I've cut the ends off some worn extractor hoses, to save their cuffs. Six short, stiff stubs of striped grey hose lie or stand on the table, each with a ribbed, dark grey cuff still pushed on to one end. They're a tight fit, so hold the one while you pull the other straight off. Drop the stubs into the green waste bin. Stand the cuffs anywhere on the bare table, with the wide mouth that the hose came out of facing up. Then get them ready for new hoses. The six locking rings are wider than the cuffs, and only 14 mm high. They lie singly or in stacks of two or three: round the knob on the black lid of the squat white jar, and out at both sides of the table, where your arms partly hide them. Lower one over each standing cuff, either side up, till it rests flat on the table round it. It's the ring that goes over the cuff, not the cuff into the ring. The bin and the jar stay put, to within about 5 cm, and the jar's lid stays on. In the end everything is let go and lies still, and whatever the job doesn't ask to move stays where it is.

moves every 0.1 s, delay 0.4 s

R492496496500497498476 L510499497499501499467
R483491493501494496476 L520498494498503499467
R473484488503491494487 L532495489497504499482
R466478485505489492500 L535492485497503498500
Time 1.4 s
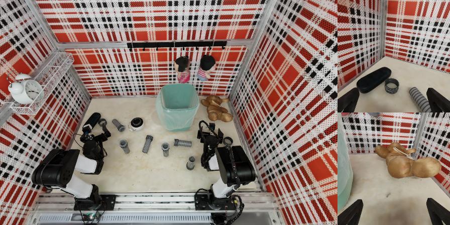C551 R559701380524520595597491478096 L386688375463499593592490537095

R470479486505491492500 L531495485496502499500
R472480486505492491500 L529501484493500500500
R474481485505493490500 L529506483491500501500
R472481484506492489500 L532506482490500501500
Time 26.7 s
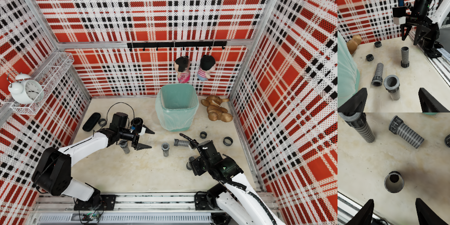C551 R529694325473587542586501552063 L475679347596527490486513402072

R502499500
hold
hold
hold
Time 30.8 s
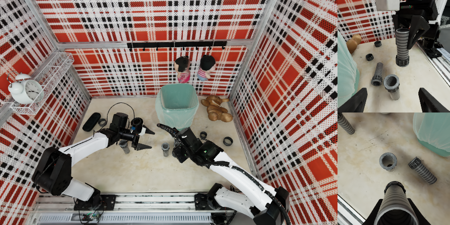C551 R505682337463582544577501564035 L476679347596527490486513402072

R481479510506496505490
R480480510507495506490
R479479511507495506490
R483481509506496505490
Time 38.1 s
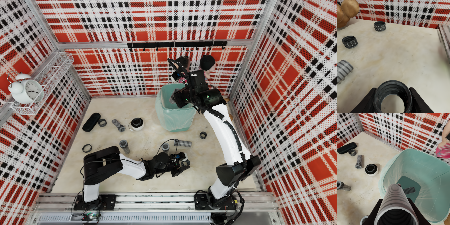C551 R504634385453560564580499560035 L523712331588537529531500405044

R506512535501500502490 L499512507502497498490
R505509529 L499506507503497498490
R503506524502499502490 L499503507503497498490
R499503513501498502528 L499500506502498498525
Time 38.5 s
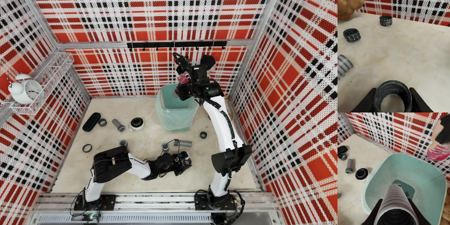C551 R508638398455561566582500557035 L525719334586539534537499407044

R497501505501498501528 L499500506502498498525
R497500501500497501524 L499501505502498499522
R497502500 L498501505
R502508491497499500510 L495491504
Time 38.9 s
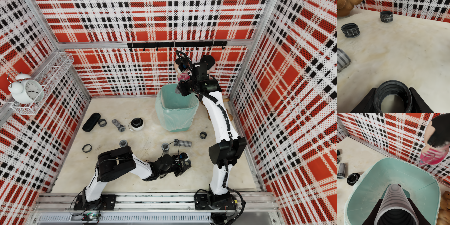C551 R511640408456559568584500554036 L525722334586539534537499407045

R507516482494501499510 L493480503
R515521470492503498506 L486472498502496499495
R522513460493505497500 L480464493503495498495
R524501460496506498500 L478467491503494498500
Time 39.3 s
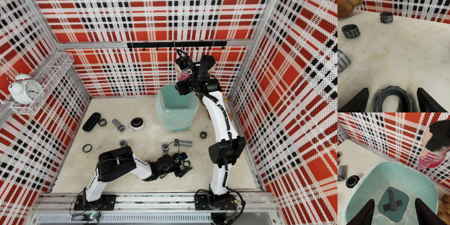C551 R511639409455557569584499555066 L525722334586538534538499407068

R524500460497507498500 L472480486503492499500
R524509459495508497500 L466493483502490501500
R524518461493508497500 L463500481502490502500
R524522462493508497500 L462494486501489502500
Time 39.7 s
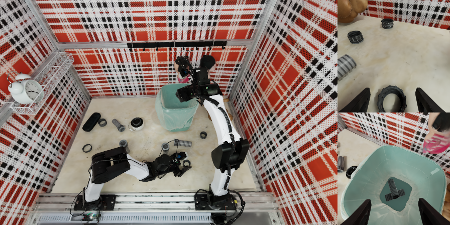C551 R514647402459564564585501553072 L523714332586535536539499408064

R525523462493509497500 L461485493501488501500
R520520467494508498500 L465483499500488501500
R520520467495508498500 L462487507499490502500
R520522466495508498500 L457495514498491504500
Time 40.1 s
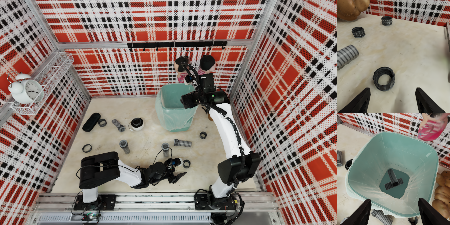C551 R520648391464567565587500548072 L514714324584538539542501409064

R517520472495507498500 L463503514498493506500
R516518473496507499500 L464504517499495504500
R516520473495508499500 L464504517500497502500
R518526468494508499500 L459506518501498501500
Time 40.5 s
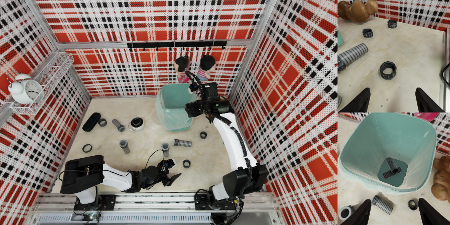C551 R526655381470571563590500543072 L506707321581537545548500413063

R518525468494509499500 L462501516503499498500
R517524469495508499500 L470495513505500496500
R516523471495508499500 L473493512506501494500
R515522473495508499500 L476492511506501493500
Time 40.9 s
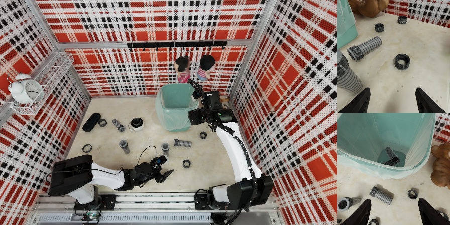C551 R530660374475574562593500538072 L495708326577540549554499416063

R514521475495508499500 L476491511507500493500
R513521476495507499500 L479491509508500492500
R513521476494507499500 L480492509508500493500
R512521478494507499500 L481495510508499493500
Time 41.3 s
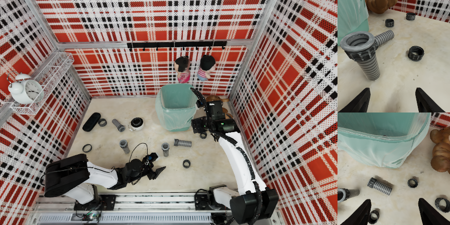C551 R534666365479577561595501532072 L485710331577539551556498417063

R512521478494507499500 L482497510508498493500
R511523480493507498500 L491496509508498494500
R510523481493507498500 L499494509507498494500
R507522487493506498500 L505489509507499495500
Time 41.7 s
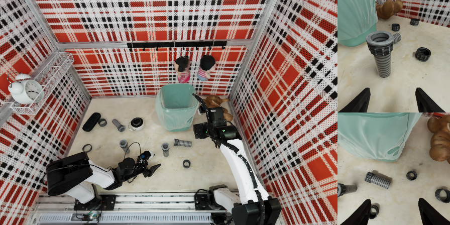C551 R537671360483578560596501527072 L479710335578532553557498418063

R505521491494505499500 L506489510506499496500
R504517494496504499500 L505490509505499497500
R503517496496503499500 L502494507504499499500
R502517498497502499500 L500498506503499500500
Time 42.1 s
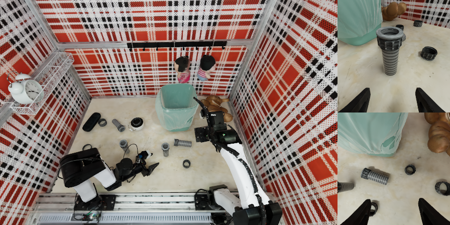C551 R539675357486580559597500522072 L477712337578528556558498419063

R501516499497501499500 L500499505
R501517498496501499500 L499500504
R501516498496501499500 L497499504
R501514497497501499500 L496498503
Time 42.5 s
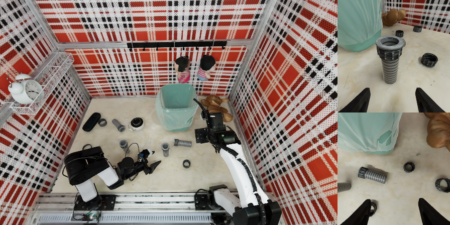C551 R540677357489581558598500519072 L479710339579524556558498419063

R502513495497501499500 L496498503
R502512494496501499500 L496498503
R502511493496501499500 L496499503
R502511493496501499500 L497500502
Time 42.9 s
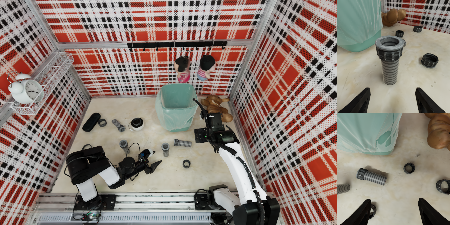C551 R540679359489581558598500519072 L480711339579524556558498419063

R502511493496501499500 L497501500
R501509494497501500500 L498502499
R501506495 L498502499
R500503496 L498502499
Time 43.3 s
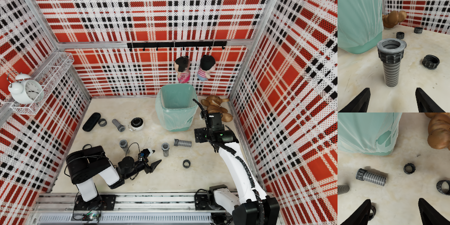C551 R540680359489581558598500519072 L480710340579522557559500419063

R500501497 L498502499
R500500498
R500500498
R500499498
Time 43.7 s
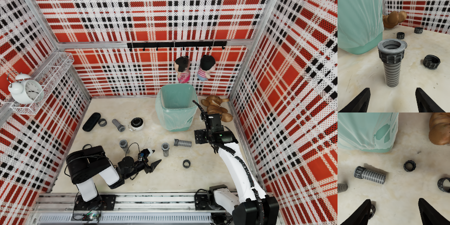C551 R540682358489582556598500519072 L479710340579523557559500419063

hold
hold
hold
hold
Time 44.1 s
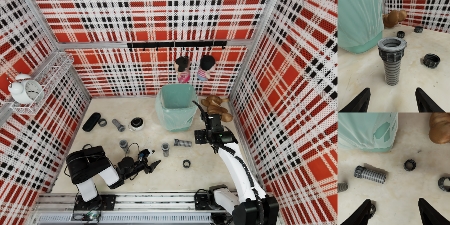C551 R541682357490583556598500518072 L479710340579523557559500419063

hold
L503500503
L506501505
L511502509
L516502512
L519501514
L519503514
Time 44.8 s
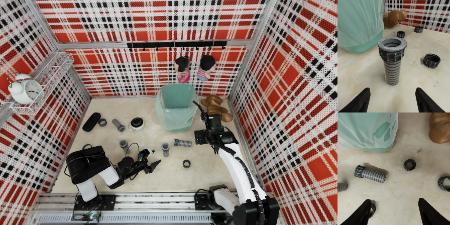C551 R541682357490582556598500518072 L479710340578524557559500419063

L518504513
L516506512
L511506508
L510507507
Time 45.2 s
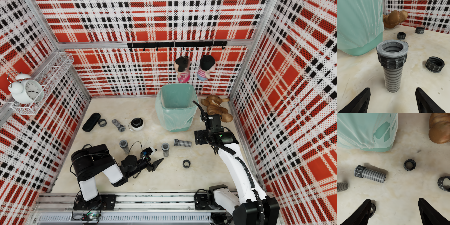C551 R541682357490582556598500518072 L483711343579522558559500419063

L510507507
L510507506
L510506506
L510506506
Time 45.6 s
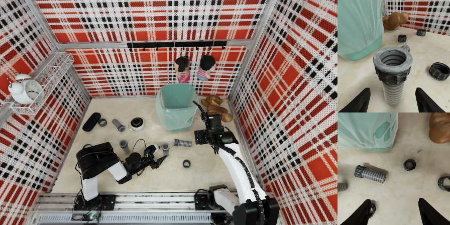C551 R541682357490582556598500518072 L487711347579521558559500420063

L510506506
L510505506
L509505505
L507505503
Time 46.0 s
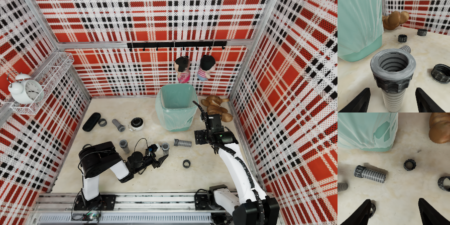C551 R541682357490582556598500518072 L489712348579521558559500420063

L505506502
L504506501
L504505501
L504504501
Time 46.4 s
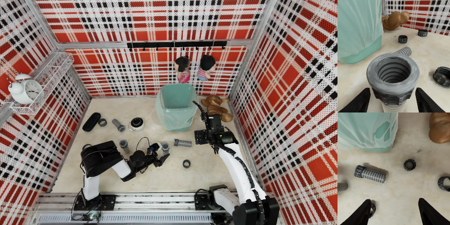C551 R541682357490582556598500518072 L491712350579521558559500420063

L504504501
L503503501
L502503500
L501502499
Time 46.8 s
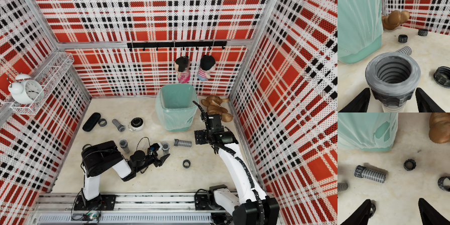C551 R541682357490582556598500518072 L491712350578522558559500420063

hold
hold
hold
hold
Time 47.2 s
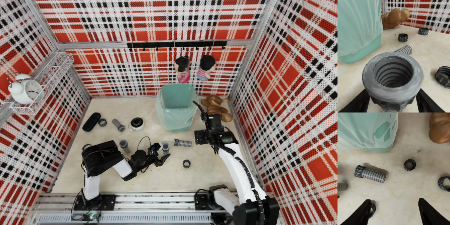C551 R541682357490582556598500518072 L492713350578523558559500420063

R492499497499500503500 L501499499500500500460
R484498493498500506500 L501499499500500500460
R473496488496499512500 L501491500500500500460
R466494484494499517500 L500483501500499500466
R460492482492499522500 L498471500503501501466
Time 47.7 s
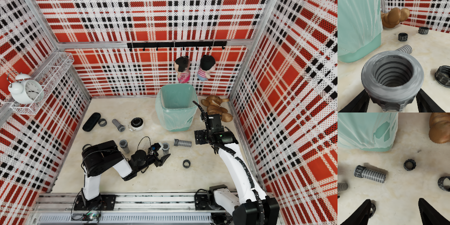C551 R540682357489582556598500518072 L492714350578524558559500419044

R457490482492499525500 L495460499507503501466
R456489483491499527500 L489455496514506502490
R456488484491499528500 L482460493519508504490
R457488485491498528500 L476470491522509507490
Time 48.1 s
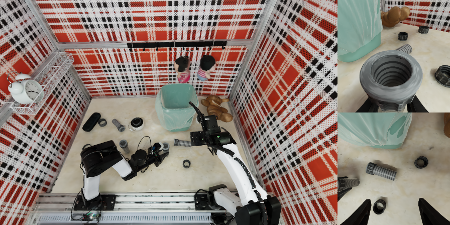C551 R532683354480583551597510521072 L492713350578525557559500419036

R458489486491498528500 L476474489524510508490
R459491486491498528500 L480472488526511508490
R460492487490498529500 L482469487527511507490
R462490488490497529500 L484469487528512507490
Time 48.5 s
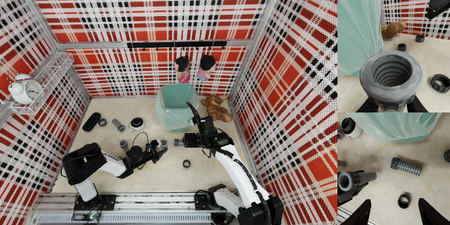C551 R520681348460581543592534521072 L489700350581519556555511417036

R463487490491497529500 L484472488527512507490
R465485490492496529500 L486475488527512508490
R466484490492496529500 L487478487526512509490
R469482491491496529500 L489480486526512509490
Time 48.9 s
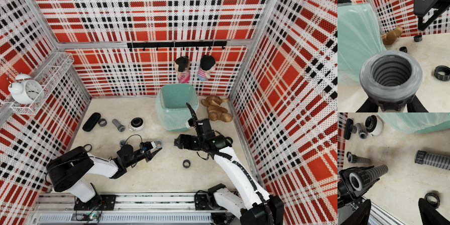C551 R509681344440572534580558517072 L483693348584513552546533418036

R470481491491495529500 L489482487526512509490
R473479491491495529500 L490485487525512509490
R474478490491494529500 L490486488525512509490
R477475490492493528500 L491485487526513509490
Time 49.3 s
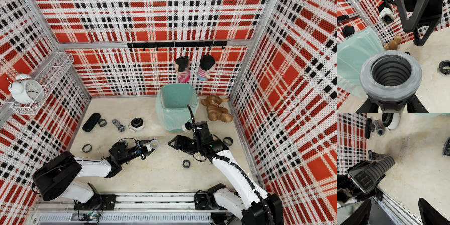C551 R499680340421557525560579509072 L478684347589506545534558426036

R479473490492493528500 L492483488527513508490
R483472490491492527500 L494482489527513507490
R485473490490491526500 L494480490528512506490
R486474490489489524500 L494481490528512505490
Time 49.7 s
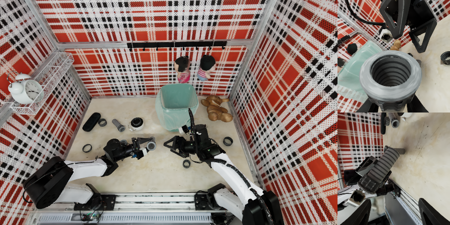C551 R492679337409538517539592499072 L475680345593505537520576438036

R486476490488488522500 L494482490529511505490
R486479492493489516500 L495484491526510504490
R487481494497491511500 L496485492522508502490
R490483495501494507500 L497487493516506501490
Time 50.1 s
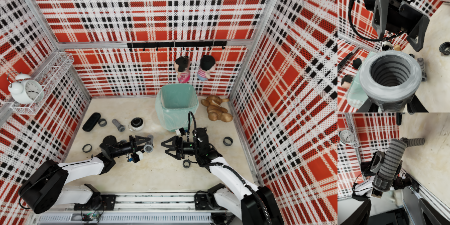C551 R488676335403520510519598489072 L473678344596504529510588454036

R491487497502497505500 L498488495511504500490
R491491499503498503500 L499489496508502500490
R491493501503499503500 L498489498505501499490
R492494504503501502500 L498490498504501499490
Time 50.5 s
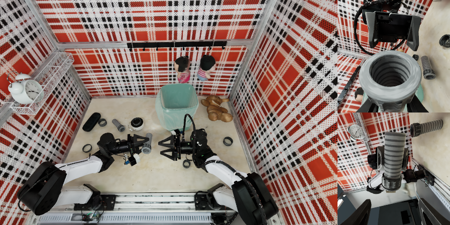C551 R484672332400507499507598479072 L471675342598503520502597475036

R492493505503501502500 L498490499503501499490
R494493506503502502500 L499491499
R496493506503502502500 L499495500
R497492507503502502500 L500499500
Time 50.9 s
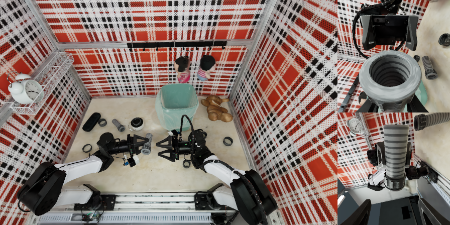C551 R481672331400505496506598479072 L471675341598503518501598478036

R498492506504501502500
R498492505504501502500
R498492505504501502500
R498493505503501502500
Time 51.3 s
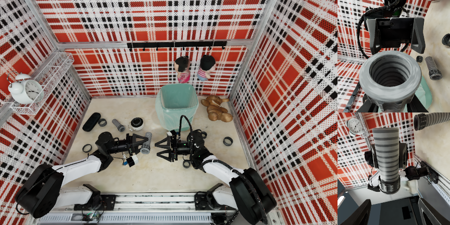C551 R480672331400505496506597479072 L471672341598501517502598481036

R499495503
R500498502
hold
hold
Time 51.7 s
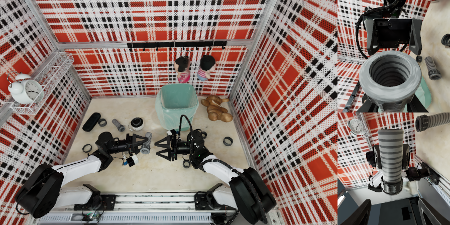C551 R480671331400504497505598480072 L471672341598501517502598481036

hold
hold
R492501499
R485501497
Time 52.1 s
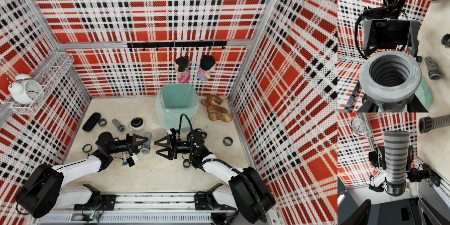C551 R480670332400503497504598482072 L471672341598501517502598481036

R475500496
R470499496
R471499498
R474499500501503500500
R482499504501504500500
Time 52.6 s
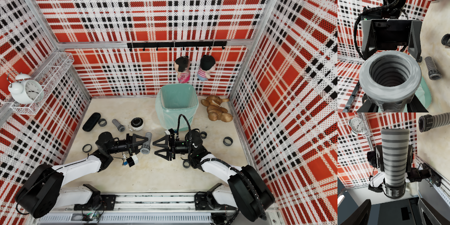C551 R476671330400504495505598481072 L471672341598501517502598481036

R487499507501504500500
R492500507501503500460
R495500504500502500460
R497500501500501500460
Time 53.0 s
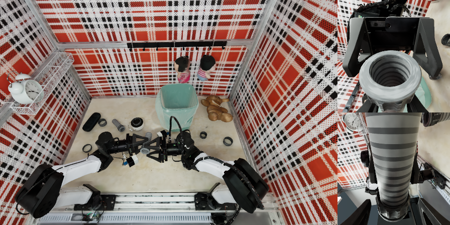C551 R467671329400504495505598481072 L471672341598501517502598481036

R498500500500501500460
R498500500501501500460
R498500500501500500460
R498500496 L500501504
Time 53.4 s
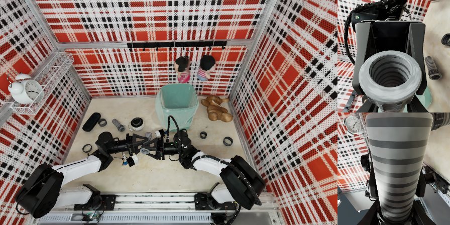C551 R465671330400504497505598481044 L471672341598501518502598481036

R498499492 L501501507
R499498488 L500502512
R500497482 L500503514
R503497476 L498503515
